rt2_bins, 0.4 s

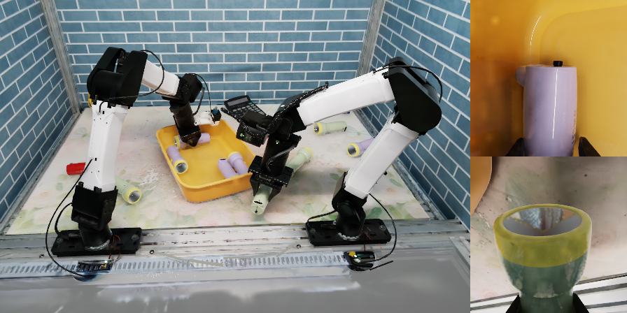R 91 -102 66, 7 17 -98, -39 -90 -19, 36. L 430 99 31, 36 -12 -93, -90 -31 -31, 43. Camera -596 13 664, 82 -5 -57, -6 -100 1

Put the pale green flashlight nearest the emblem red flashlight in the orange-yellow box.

0 163 184 174 109 127 207 255 84 192 167 130 164 166 87
